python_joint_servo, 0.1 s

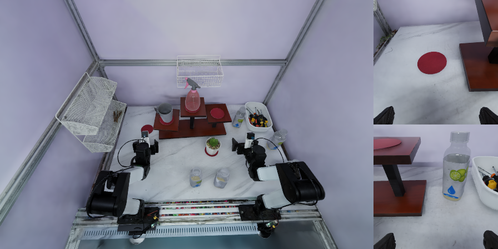R joints 3 86 15 59 -1 1, 371 -274 107, 97 7 -22, 7 -100 -2, 91. L joints -7 82 21 37 -14 1, 374 295 96, 91 12 -40, 8 -99 -12, 92. Camera -117 74 883, 62 -2 -79, -3 -100 1
right.servo_j([0.059, 1.500, 0.256, 1.037, -0.011, 0.010])
right.gripper.move(0.091)
left.servo_j([-0.126, 1.430, 0.375, 0.640, -0.250, 0.022])
left.gripper.move(0.092)

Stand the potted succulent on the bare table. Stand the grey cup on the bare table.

right.servo_j([0.013, 1.376, 0.233, 0.812, -0.367, -0.139])
left.servo_j([-0.275, 1.208, 0.546, 0.227, -0.315, -0.048])
